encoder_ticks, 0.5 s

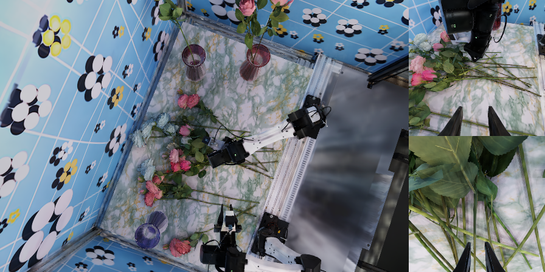R joints 45 125 105 -65 8 48, 331 -6 68, 17 -4 -99, -6 -100 3, 15. L joints 15 71 59 -67 62 79, 245 216 220, 30 -83 -47, -94 -34 0, 29. Camera 405 40 1210, 2 -6 -100, -93 -36 0
2566,3471,3247,1308,2143,2597,15,2222,2857,2714,1281,2753,2948,29

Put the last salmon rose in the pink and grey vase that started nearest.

2557,3492,3224,1360,2131,2596,15,2222,2857,2714,1281,2753,2948,30
